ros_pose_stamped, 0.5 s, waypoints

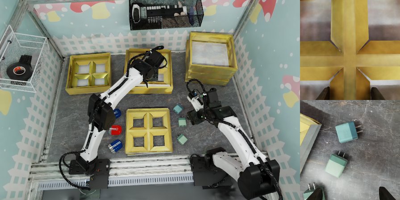R 228 -228 122, 37 24 -90, 45 -89 -6, 63. L 442 -1 169, 51 -1 -86, -5 -100 -1, 46. Camera -121 2 979, 45 -1 -89, -2 -100 0
right_pose: {position: {x: 0.2278, y: -0.2281, z: 0.1220}, orientation: {x: -0.949, y: -0.219, z: -0.212, w: 0.079}}
right_gripper: {position: 0.0631}
left_pose: {position: {x: 0.4415, y: -0.0005, z: 0.1687}, orientation: {x: 0.964, y: -0.025, z: 0.264, w: 0.001}}
left_gripper: {position: 0.0455}

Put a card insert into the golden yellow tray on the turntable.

right_pose: {position: {x: 0.1994, y: -0.1985, z: 0.0991}, orientation: {x: -0.977, y: -0.048, z: -0.207, w: 0.016}}
right_gripper: {position: 0.0633}
left_pose: {position: {x: 0.4441, y: -0.0007, z: 0.1609}, orientation: {x: 0.962, y: -0.022, z: 0.273, w: 0.001}}
left_gripper: {position: 0.0425}
